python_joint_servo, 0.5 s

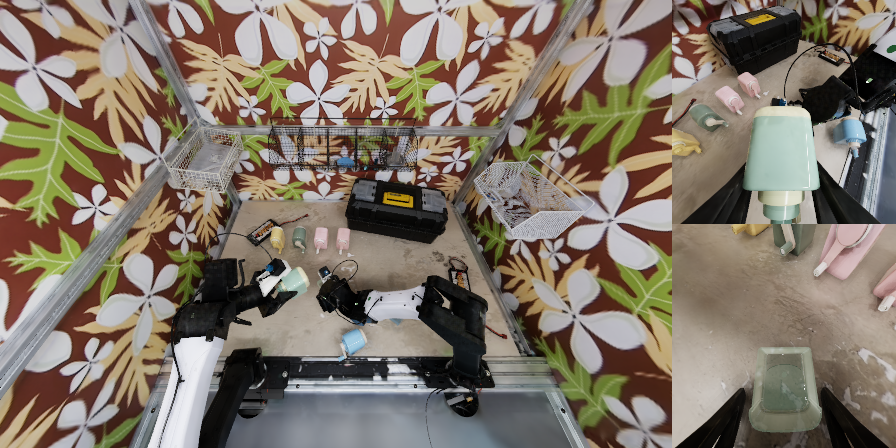R joints 63 114 59 6 21 21, 259 89 17, 57 39 -72, 57 -82 1, 76. L joints 4 41 45 -54 45 42, 191 197 221, 47 -68 -56, -82 -57 0, 54. Camera -44 63 795, 63 0 -78, 0 -100 0
right.servo_j([1.095, 1.996, 1.031, 0.110, 0.365, 0.361])
right.gripper.move(0.076)
left.servo_j([0.071, 0.722, 0.780, -0.951, 0.792, 0.726])
left.gripper.move(0.054)

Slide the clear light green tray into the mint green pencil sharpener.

right.servo_j([1.086, 1.998, 1.028, 0.125, 0.348, 0.351])
left.gripper.move(0.013)
